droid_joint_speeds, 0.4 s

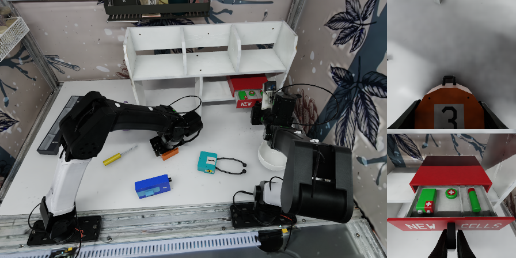R joints -14 64 24 16 -14 -5, 346 -353 148, 92 2 -39, 1 -100 -1, 10. L joints -57 125 88 -52 -30 -85, 292 9 17, 42 27 -87, 49 -87 -3, 70. Camera -227 -69 712, 65 -5 -76, -8 -100 -1

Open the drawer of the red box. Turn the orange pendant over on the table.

[-0.08, -0.25, -0.08, -0.18, -0.07, -0.03, 1.00, 0.00, 0.00, 0.05, -0.06, 0.00, 0.00, 0.71]
